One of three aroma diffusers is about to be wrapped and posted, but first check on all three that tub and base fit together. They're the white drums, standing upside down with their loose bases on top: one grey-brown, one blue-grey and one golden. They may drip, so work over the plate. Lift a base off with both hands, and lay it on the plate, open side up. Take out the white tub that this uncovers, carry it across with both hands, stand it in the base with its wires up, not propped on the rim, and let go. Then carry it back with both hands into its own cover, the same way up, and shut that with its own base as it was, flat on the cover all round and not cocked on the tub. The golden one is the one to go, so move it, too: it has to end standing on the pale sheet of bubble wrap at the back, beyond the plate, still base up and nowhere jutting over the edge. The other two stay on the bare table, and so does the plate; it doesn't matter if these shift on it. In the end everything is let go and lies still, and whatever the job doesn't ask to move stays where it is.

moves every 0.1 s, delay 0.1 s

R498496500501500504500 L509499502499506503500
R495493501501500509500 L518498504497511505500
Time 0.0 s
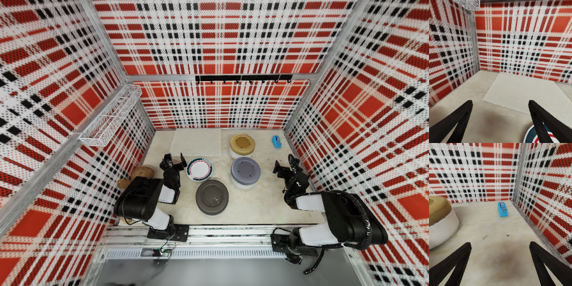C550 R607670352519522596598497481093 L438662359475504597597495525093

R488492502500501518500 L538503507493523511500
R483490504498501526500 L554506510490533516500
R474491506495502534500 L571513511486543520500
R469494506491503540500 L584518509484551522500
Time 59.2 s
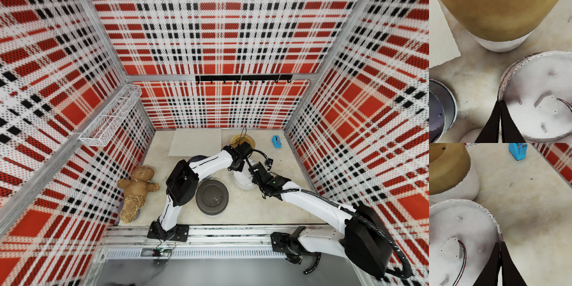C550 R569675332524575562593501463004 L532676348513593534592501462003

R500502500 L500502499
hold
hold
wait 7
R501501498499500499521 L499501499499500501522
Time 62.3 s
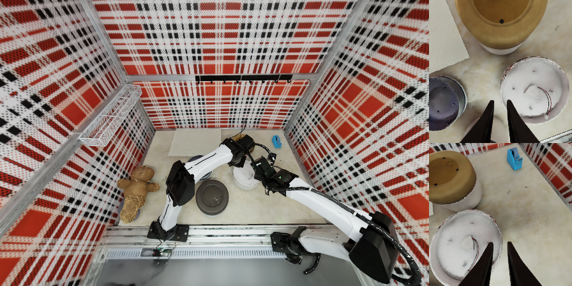C550 R569664333525575561593500462023 L531664348513593533592501462023

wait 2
L500502499
L500502499
L499502500
L499502500
L500502500
L500502499
hold
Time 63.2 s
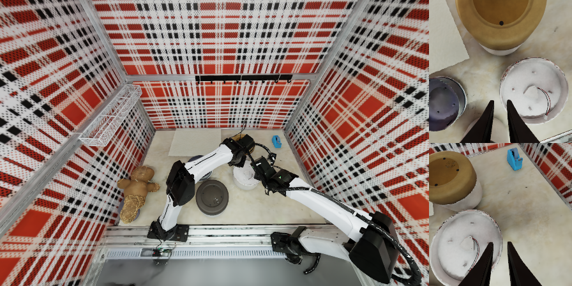C550 R569664333525575561593500462023 L532664349513593534592501462023

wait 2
R500498499 L499497499
R500495499 L499494498
R497490499499497497500 L497489499499502500500
R495487499499495495500 L496485499499504499500
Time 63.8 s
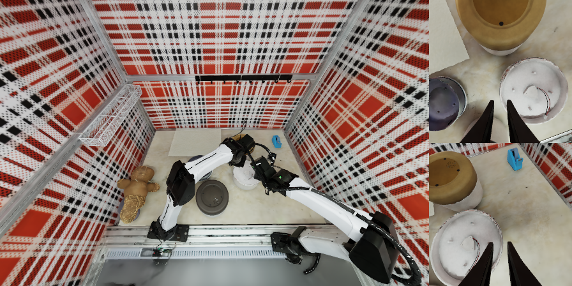C550 R569663333525575561593500463023 L532663349513593534592501462023

R485488499498486489500 L488491502497509500500
R475492498497477482500 L482497505495513500500
R459494497498467473500 L468504512493516499500
R450493497499460466500 L459509514492520499500
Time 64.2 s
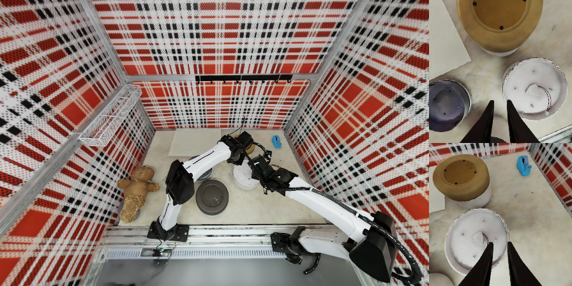C550 R562659333520574565597494476023 L529662351514594531590501456023

R441490497503457462500 L454511514493522497500
R438487499506456461500 L457506516496524493500
R437485499509458462506 L459503516500525490500
R436484499511460462506 L461502517502526488500
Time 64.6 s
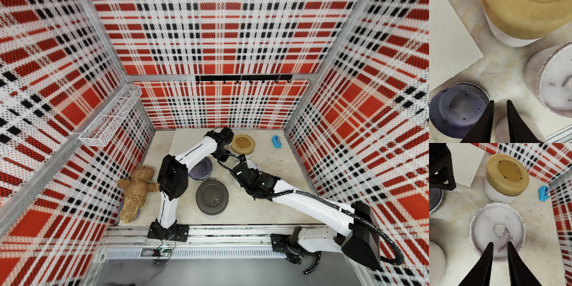C550 R542658330511568572591463521024 L511670358516597519583497444023

R435482497514463463520 L461502517505526486500
R434482495516465463517 L462503519507525485500
R434481493518468465526 L462503518511525485505
R434481492519471466518 L463501519514525485505
